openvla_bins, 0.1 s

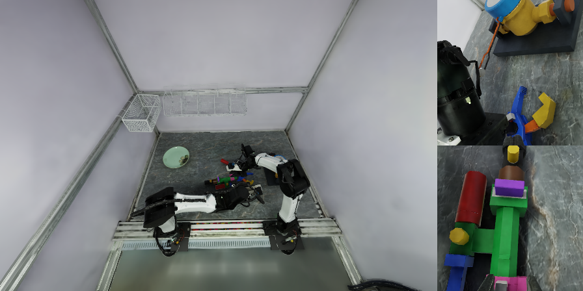R 88 192 900, -70 55 45, -22 -77 60, 24. L 161 214 758, 60 -27 75, 33 94 7, 0. Camera 889, -1 -62 -78

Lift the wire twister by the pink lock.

128 129 128 128 129 129 64 128 128 128 128 128 128 0
